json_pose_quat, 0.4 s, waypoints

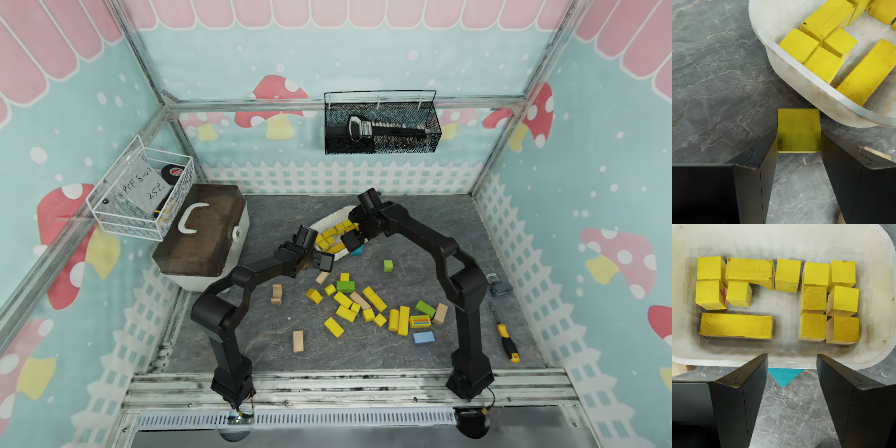R 451 -51 98, 39 27 -88, 58 -81 1, 36. L 397 125 50, 58 -14 -80, -24 -97 0, 26. Camera -124 53 887, 62 -2 -78, -2 -100 1
{"right": {"position": [0.451, -0.051, 0.098], "rotation": [0.070, -0.924, -0.296, -0.232], "gripper": 0.036}, "left": {"position": [0.397, 0.125, 0.050], "rotation": [0.039, 0.942, -0.115, 0.312], "gripper": 0.026}}

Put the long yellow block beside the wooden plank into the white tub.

{"right": {"position": [0.318, -0.079, 0.089], "rotation": [0.078, -0.920, -0.301, -0.238]}, "left": {"position": [0.413, 0.108, 0.148], "rotation": [0.061, 0.929, -0.191, 0.311], "gripper": 0.016}}
